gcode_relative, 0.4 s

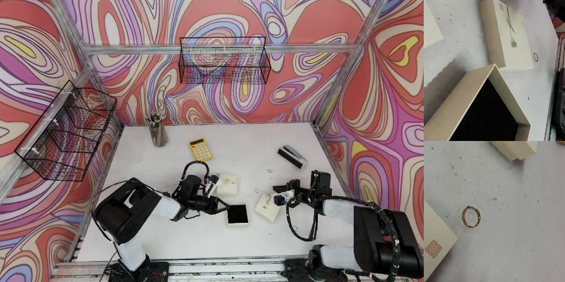R 292 -227 59, 55 64 -54, 67 5 74, 8. L 217 -8 55, 1 -91 -41, -47 -37 80, 0. Camera -116 48 845, 66 0 -75, -2 -100 -1

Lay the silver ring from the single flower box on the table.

T1 G91 G1 X2.5 Y-13.2 Z-27.2 A0.6 B1.2 C0.2 S3.4
T2 G91 G1 X3.5 Y-3.0 Z12.5 A-1.8 B-2.2 C-0.1 S0.0
